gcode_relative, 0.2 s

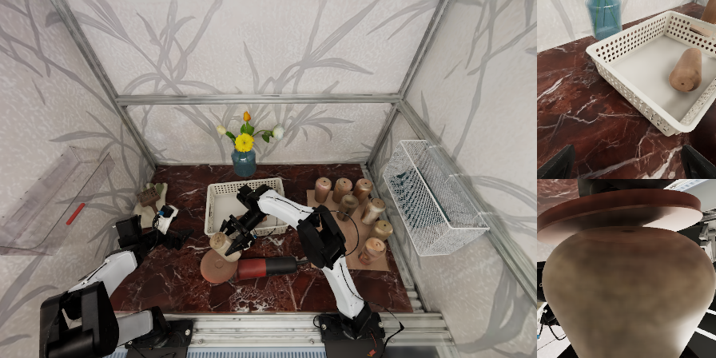R 214 98 189, -64 74 -22, -77 -63 15, 59. L 328 274 127, 68 -55 -48, -62 -78 1, 95. Camera -91 -45 878, 64 -1 -76, -4 -100 -1

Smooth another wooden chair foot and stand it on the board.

T1 G91 G1 X-1.4 Y1.5 Z4.7 A1.3 B-0.5 C0.4 S19.2
T2 G91 G1 X0.0 Y0.0 Z0.0 A0.0 B0.0 C0.0 S94.8
